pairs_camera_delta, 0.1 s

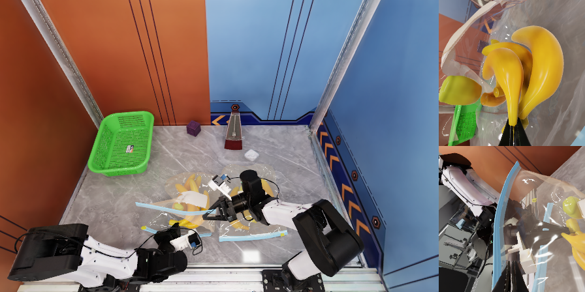R -42 232 729, -93 33 -15, -15 4 99, 3. L -160 299 822, 17 -47 87, 35 85 39, 2. Camera 880, 0 -65 -76

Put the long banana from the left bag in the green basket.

R: position x=+0 y=+0 z=+0 rotation rx=+0.0 ry=-0.1 rz=+0.0 grip=-3 | L: position x=+4 y=-1 z=-3 rotation rx=+0.1 ry=+1.1 rz=-0.2 grip=-2
